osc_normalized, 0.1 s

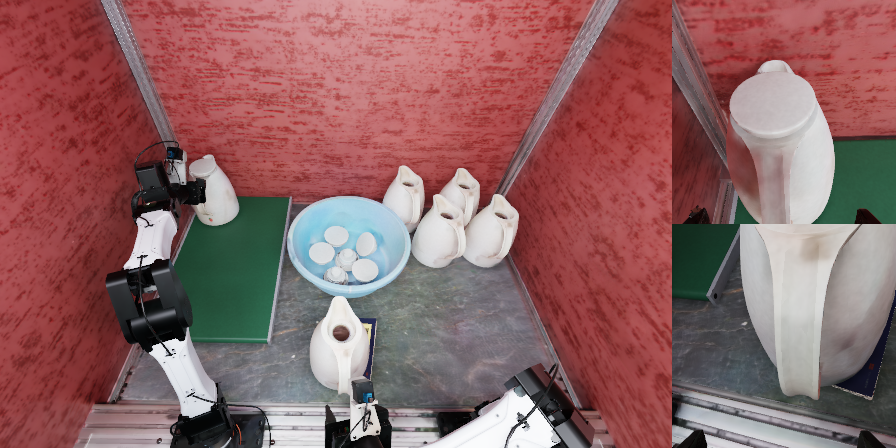R 14 22 177, 77 24 -59, 20 -97 -14, 67. L 570 455 269, 92 1 -40, -1 -100 -6, 67. Camera -125 66 867, 67 -3 -74, -2 -100 3

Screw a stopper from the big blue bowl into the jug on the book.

[0.004, -0.004, -0.003, 0.000, 0.000, 0.000, -0.52, -0.030, -0.083, -0.007, -0.001, 0.021, 0.002, -0.50]
